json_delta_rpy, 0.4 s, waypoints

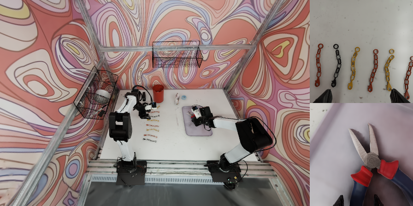R 345 -182 24, 53 24 -82, 41 -91 0, 35. L 344 189 126, 2 -52 -85, -100 -4 1, 69. Camera -154 115 880, 63 3 -78, 0 -100 -4

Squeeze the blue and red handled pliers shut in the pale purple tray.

{"right": {"position": {"x": 2.1, "y": -0.5, "z": 44.4}, "rotation": {"roll": 0.8, "pitch": -2.4, "yaw": 0.4}, "grip": 0.68}, "left": {"position": {"x": 0.0, "y": 0.0, "z": 0.1}}}
